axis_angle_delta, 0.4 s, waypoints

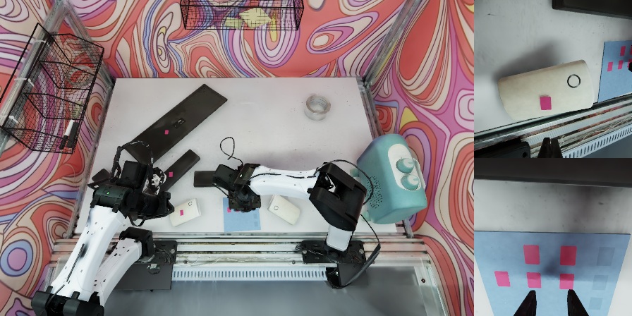R 147 -13 32, 1 5 -100, 6 -100 -5, 25. L 113 214 111, 14 -43 -89, 4 -90 43, 0. Camera -142 -2 945, 46 1 -89, 0 -100 -1

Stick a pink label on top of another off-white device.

right position: -0.3 -1.2 -1.4; rotation: -0.90 0.40 -0.16 3.2; gripper: 2.4
left position: -0.1 0.0 0.1; rotation: -0.78 -0.11 -0.61 0.6
